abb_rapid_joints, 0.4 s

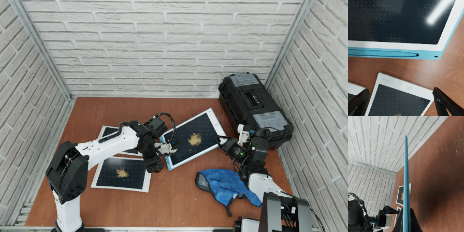R joints -10 73 24 32 -48 53, 345 -239 170, 76 62 -20, 11 -43 -90, 6. L joints -42 111 87 -57 6 29, 283 25 80, 4 -17 -98, -95 -31 2, 89. Camera -122 -52 885, 63 0 -77, 0 -100 1
T_ROB_R: MoveAbsJ [-9.9,73.1,24.2,32.1,-47.9,53.4], vmax, fine, tool0;
T_ROB_R: g_MoveTo 6.0;
T_ROB_L: MoveAbsJ [-41.6,110.8,86.6,-57.4,5.6,29.2], vmax, fine, tool0;
T_ROB_L: g_MoveTo 89.4;

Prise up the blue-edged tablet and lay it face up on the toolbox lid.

T_ROB_R: MoveAbsJ [-8.8,70.1,22.4,39.3,-37.8,62.8], vmax, fine, tool0;
T_ROB_R: g_MoveTo 0.0;
T_ROB_L: MoveAbsJ [-34.7,95.3,79.9,-66.4,6.0,36.8], vmax, fine, tool0;
T_ROB_L: g_MoveTo 89.6;
